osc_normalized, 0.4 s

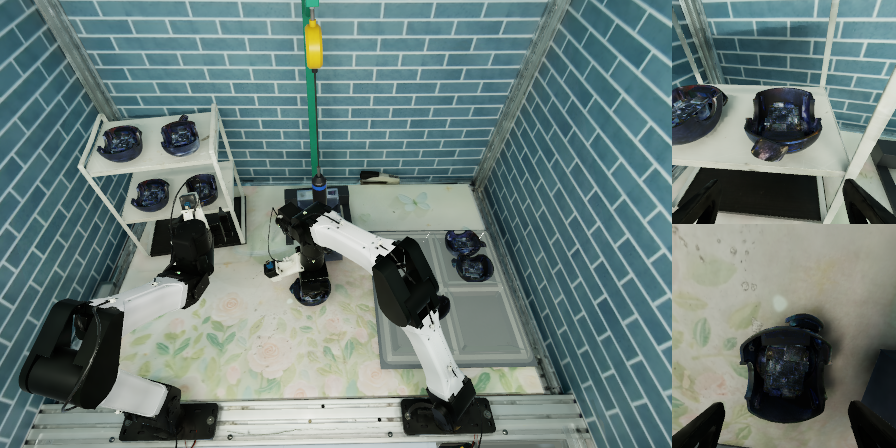R 312 2 84, -3 7 -100, 98 19 -1, 91. L 433 274 210, 95 24 -19, 24 -97 -1, 90. Camera -148 -47 896, 62 -2 -78, -2 -100 1

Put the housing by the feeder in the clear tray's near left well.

[0.003, 0.002, -0.001, 0.002, -0.002, -0.001, -0.99, 0.003, 0.001, 0.001, 0.000, 0.000, 0.000, -0.96]
